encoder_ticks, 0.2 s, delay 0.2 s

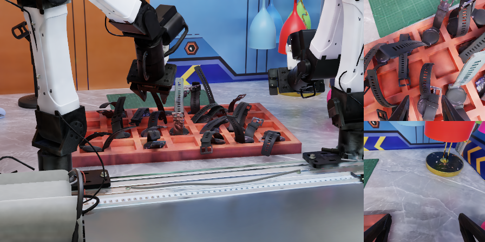R joints 4 89 19 46 11 3, 374 -317 82, 91 -15 -40, -14 -99 4, 96. L joints -51 84 51 -26 -19 -21, 261 70 100, 55 -16 -82, -40 -91 -9, 46. Camera -1071 299 471, 93 -21 -30, -22 -98 0
2088,3060,2266,2570,2173,2079,96,1462,3006,2627,1750,1833,1810,46

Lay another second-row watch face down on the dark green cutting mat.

2088,3060,2266,2570,2173,2079,96,1481,3057,2591,1842,1842,1827,46
